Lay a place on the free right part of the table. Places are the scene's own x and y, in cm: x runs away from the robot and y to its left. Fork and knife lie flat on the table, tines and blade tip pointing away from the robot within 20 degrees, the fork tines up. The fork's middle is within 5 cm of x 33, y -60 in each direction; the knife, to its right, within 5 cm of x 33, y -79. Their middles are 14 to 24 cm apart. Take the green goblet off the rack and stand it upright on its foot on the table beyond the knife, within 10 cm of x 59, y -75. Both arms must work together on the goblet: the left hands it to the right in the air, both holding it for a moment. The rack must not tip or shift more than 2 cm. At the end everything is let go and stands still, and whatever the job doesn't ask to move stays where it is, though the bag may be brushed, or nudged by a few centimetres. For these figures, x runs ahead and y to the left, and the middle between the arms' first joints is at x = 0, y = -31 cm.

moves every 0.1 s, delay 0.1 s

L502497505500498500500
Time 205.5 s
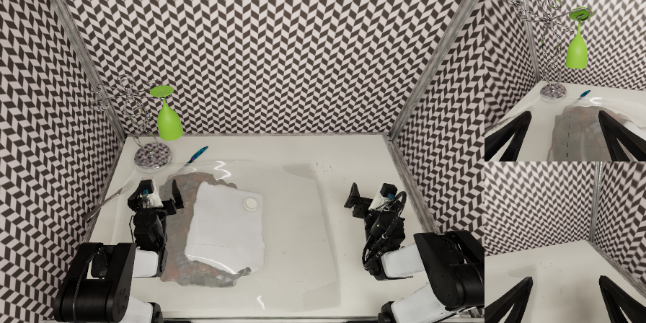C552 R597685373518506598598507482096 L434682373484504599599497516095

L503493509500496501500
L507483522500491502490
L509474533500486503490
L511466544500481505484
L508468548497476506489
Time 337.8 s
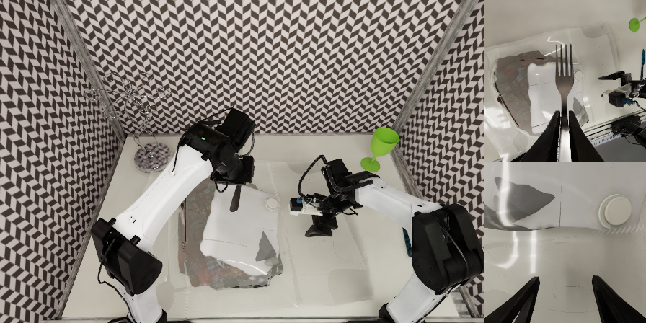C552 R548706351454589498499501600074 L498659362523592533597482482011

R538490499500498490495
R541492497500497489495
R535492496499498491500
R538496497500498489500
R540500497499498487500
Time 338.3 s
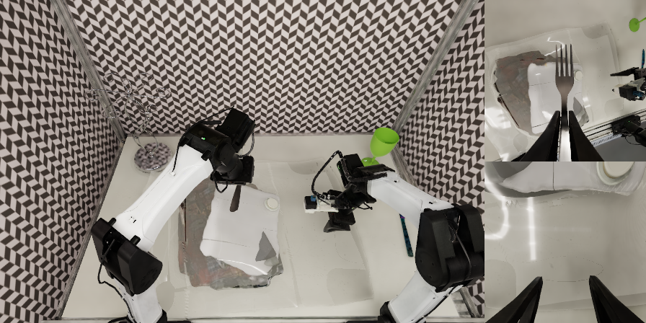C552 R563705354467594499499501600068 L498659362523592533597482482011

R545505498499498485500
R548510500499499484500
R545515499499498484494
R541517497498498485494
R533516496498498487500
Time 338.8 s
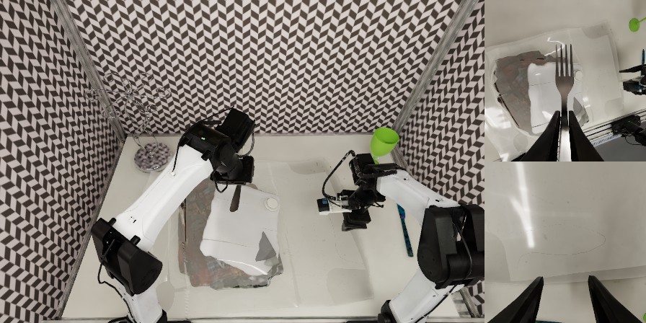C552 R578708355485599501499499600064 L498659362523592533597482482011

R528515495497498489500
R524513494497498491500
R522512494497499493500
R519511493497499494500
R516509493497500495500
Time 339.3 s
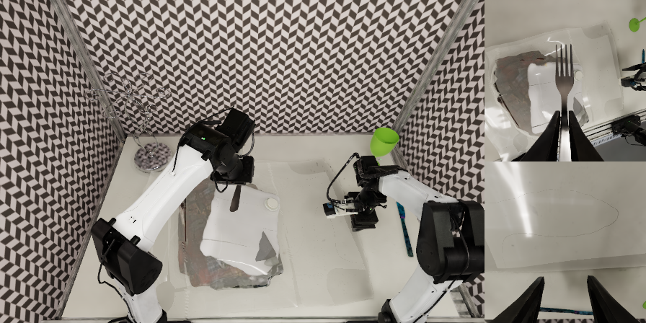C552 R587712357498600501498499600063 L498659362523592533597482482011

R513508492497500496500
R512508492497500497500
R512509491496500497500
R512509492496500497500
R510508491496500497500
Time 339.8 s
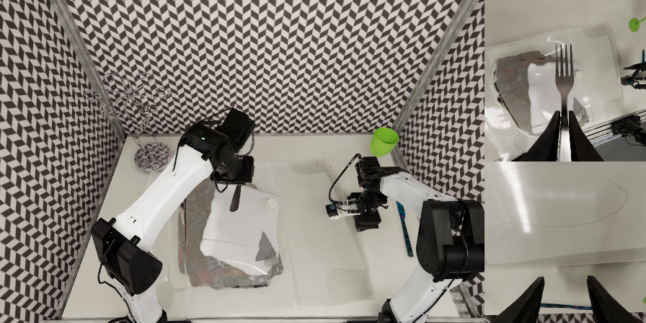C552 R591714357503600502498498600063 L498659362523592533597482482011

R508506490496500498500
R506505490496500499500
R504505490496500500500
R504505489496500501500
R503505489496500501500
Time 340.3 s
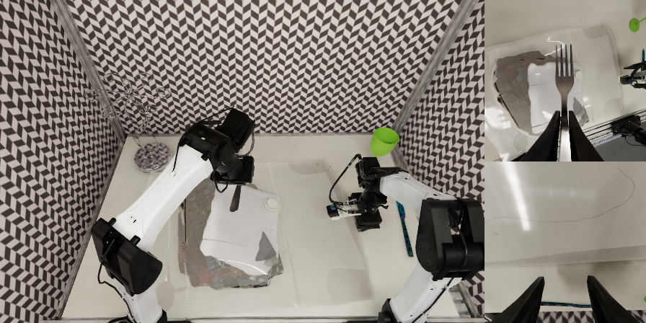C552 R593714357505600501498499600063 L498659362523592533597482482011

R502504491496500501500
R500501494
R499500495
R499500496
R499500497
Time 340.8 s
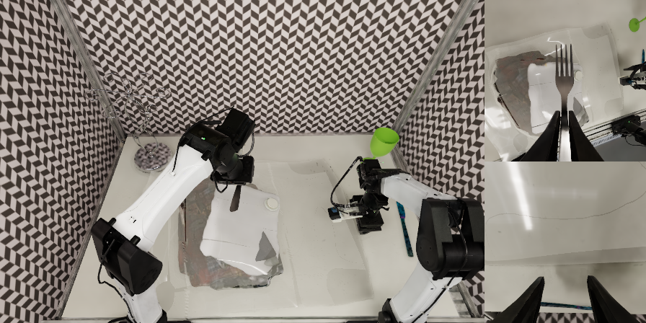C552 R594716356506600499498501600063 L498659362523592533597482482011

R499500498
hold
hold
hold
hold
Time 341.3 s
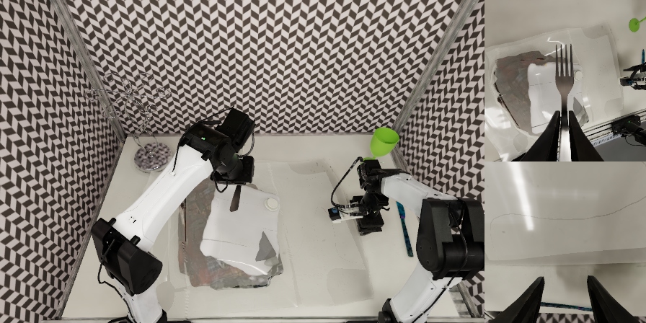C552 R593716355505600498498502600063 L498659362523592533597482482011

hold
R503503501
R506507501501500500500
R510513502
R512518503503500500500
R508517505504500500500
R504515507504500500500
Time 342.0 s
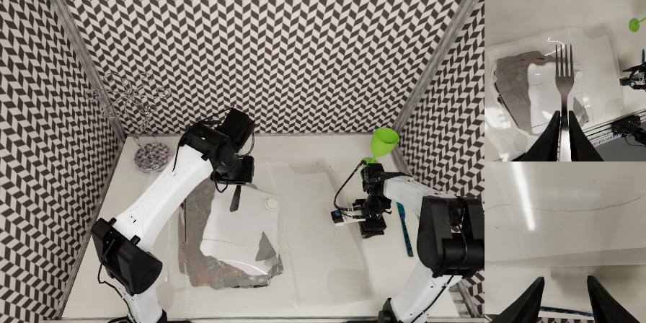C552 R596720353504600496499504600063 L498659362523592533597482482011

R497509509505499500500
R492506509504499500500
R488503507504499500500
R485502506503500500500
R482502506503500500500
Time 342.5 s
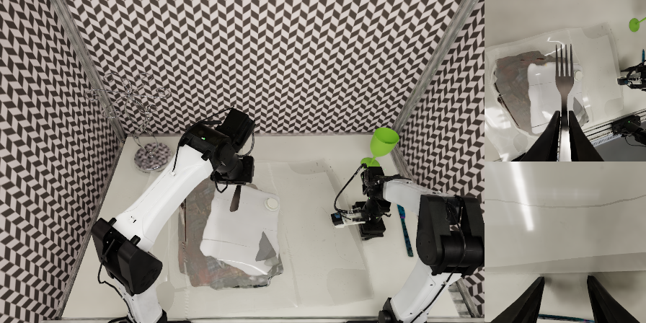C552 R596722354504600497499503600062 L498659362523592533597482482011

R482502504
R483502503
R483502503
R487502503
R488502503
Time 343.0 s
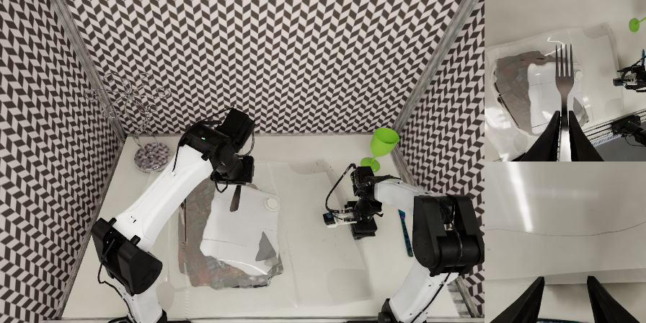C552 R590722354505600499498502600062 L498659362523592533597482482011

R489502502
R486502502
R488502502
R489502502
R490502502
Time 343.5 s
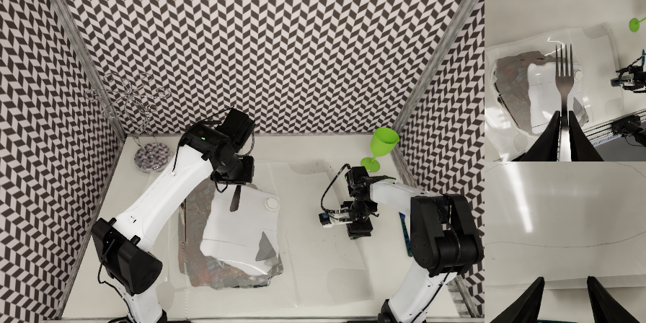C552 R588722354505600499499501600062 L498659362523592533597482482011

R490502502
R491502502
R493502503
R494502503
R494502503
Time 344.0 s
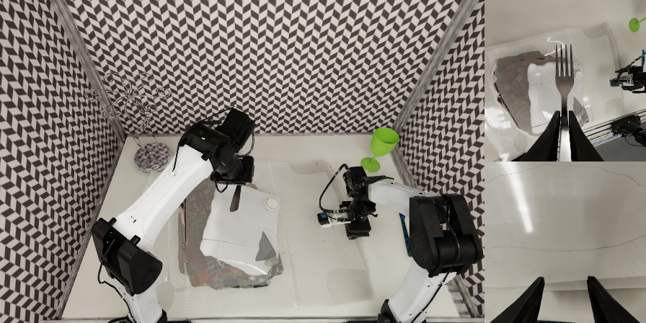C552 R587722354505600499499501600062 L498659362523592533597482482011

R495502502
R496502502
R498502502
R498502502
R498501502
R498501502
R498501502
R498501502
R498501502
R498501502
R498501502
R498501502
R499497502
R499493502
R503483502501502501500
R507473502501503501500
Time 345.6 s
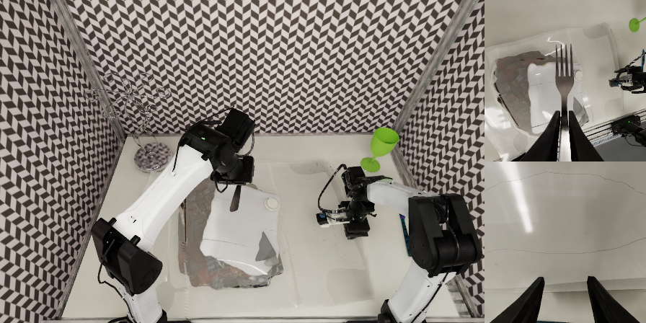C552 R586722354505600499499501600062 L498659362523592533597482482011

R517462500501509502500 L501501500
R527455498502514502500 L502501500
R526460497502513501500 L502501500
R529460494502515501500 L511505500500499499490
R530461492501518502500 L521509499500499497490
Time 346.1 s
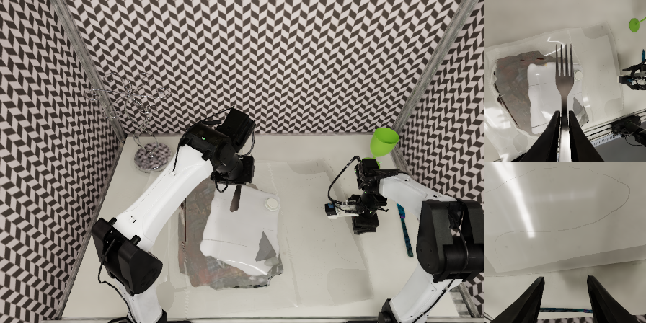C552 R591714355501600500511500599062 L498659362523592533597482482011

R527465492501516502500 L523509499500499497490
R529463493502517502500 L530514498499498497490
R527462493502516502500 L534518498499496496490
R528462492501516502500 L537520498499496496490
R529461492502518502500 L539521498499495496490
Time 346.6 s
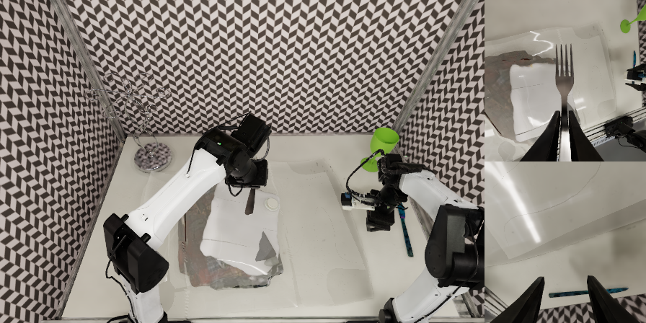C552 R600706354496600500531501595062 L509663361528590532596477482011

R528462491502518502500 L539520500499494496490
R526464490502517502500 L537519501500494496490
R525466490503517502500 L538517501500494495490
R523468489504518502500 L540514501501494494490
R521470489504518502500 L539512502502494494490
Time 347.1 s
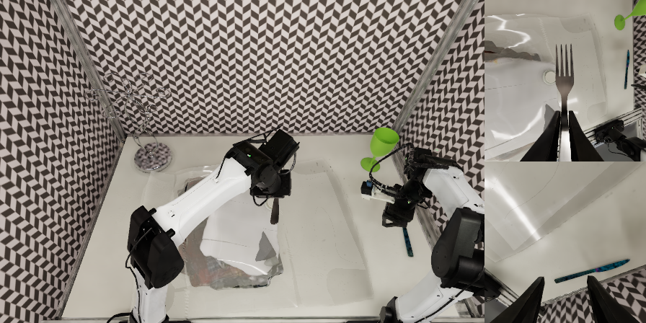C552 R610698353492600503551502586062 L525671358531590530595472486011

R521470491505518502500 L541512502502494494490
R522470493506518502500 L541512502502494494490
R521471493506518501500 L540511503502494494490
R521470492506518501500 L540513502502494494490
R521470492506518501500 L540514501503494493490
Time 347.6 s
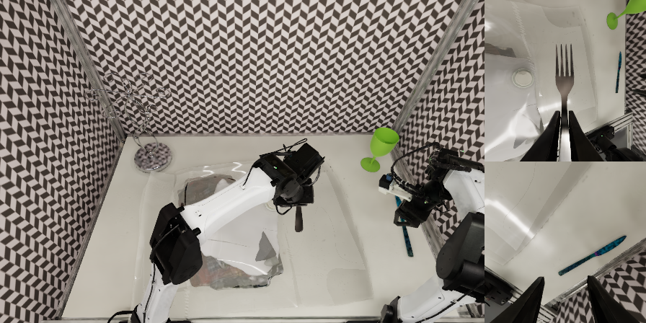C552 R617694351489599508569502572062 L541678357536588531593466489011

R521470493506518501500 L538514501503494494490
R521471493506518501500 L539515501503494493490
R520471492506518501500 L540516501502494493490
R519471492506517501500 L539515501502494493490
R516473493506514500500 L540515501502494493490
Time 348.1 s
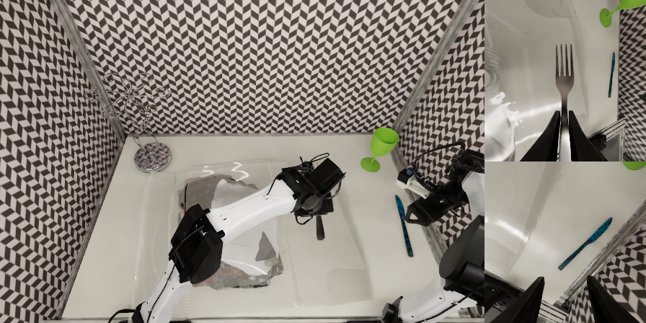C552 R625689350487598514583503555062 L556687355540586532591460493011

R512474493505511500500 L541515501503494493490
R509476493504508499500 L539515501503494494490
R507478494504506498500 L539517500502495494490
R505480494503504498500 L539518499502495494490
R504482494503503497500 L533517500502495495490
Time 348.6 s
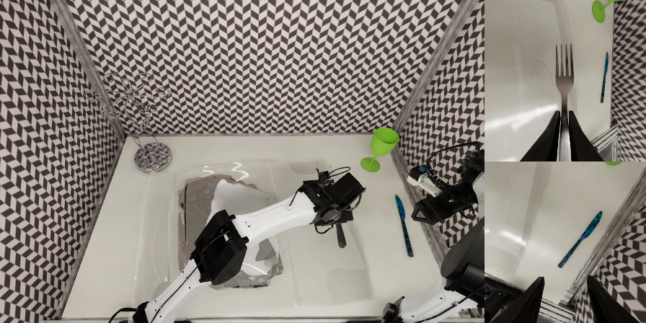C552 R628687350487597518589504546062 L571695353545583534588453496011

R504482494503502497500 L530521499502495495490
R505482494503502497500 L529525499502496495490
R505482494503502497500 L529528500502497495490
R504484495503501497500 L529530499502497495490
R502490496502501498500 L520520500502498496490
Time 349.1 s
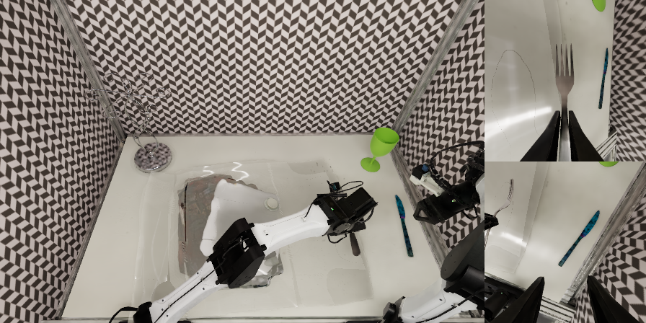C552 R628684349488597520590502544062 L583706352548580535586449499011

R501497497 L516517500503498497490
R501502499 L515513501503498497490
R502502500 L514511502503498497490
R501502500 L511515501502498499490
R501502500 L507515500
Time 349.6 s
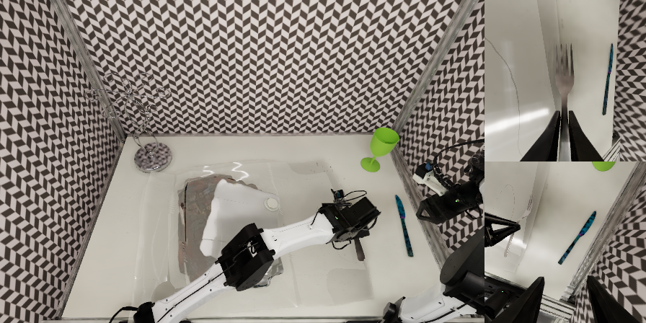C552 R628682349489597522590501543062 L588714351550579535585447499011

R501502500 L506513500
R501502500 L505511500
R501502500 L505509500
R501502500 L505509500
R501502500 L503512499
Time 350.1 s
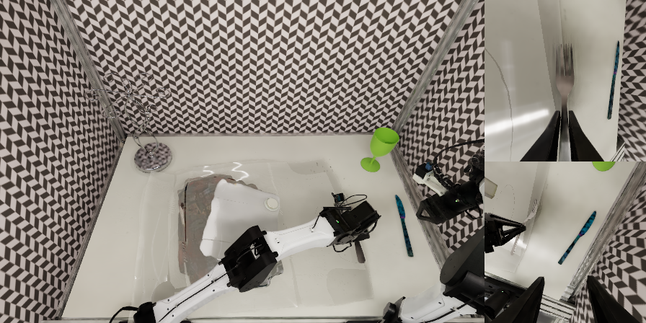C552 R628682349489597522590501543062 L590718351550579536584447499011

R501502500 L502513499
R501502500 L501514498
R501502500 L500514497
R501502500 L499514497
R501502500 L498514496500499503490
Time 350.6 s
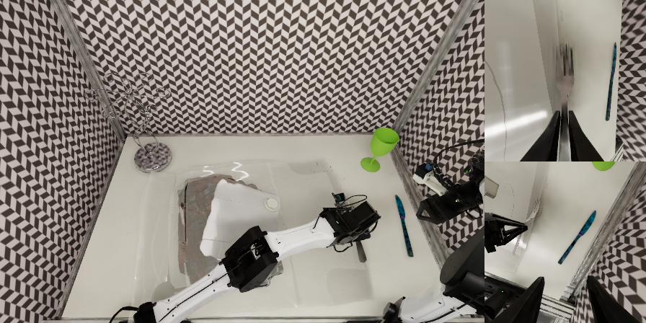C552 R629682348489597521590500543062 L591718352552577537583445499011

L498514496500499503490
L497513496500499503490
L497513496499500503490
L496512496498500503490
L495512497498500503490
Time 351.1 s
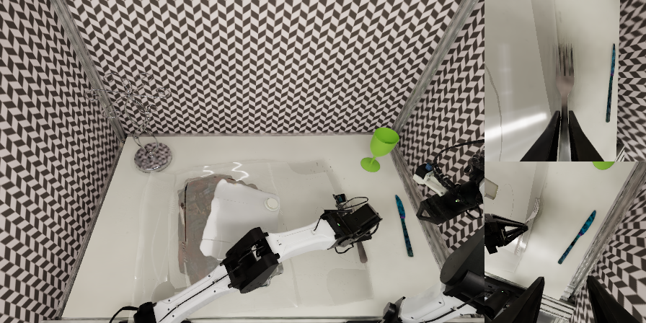C552 R629682348489597521590501543062 L592718352551576539583445498011

L495511497498500503490
L495511496498500503490
L495511496497501503490
L495511496497501503490
L494510497497500504490
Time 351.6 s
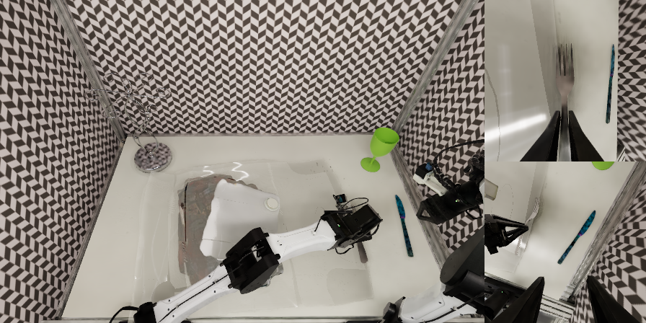C552 R629682349489597521590500543062 L592718352552576540583444498011

L494510497497500504490
L495509497497500503490
L495509497497500503490
L495509497497500503490
L495509497498500503490
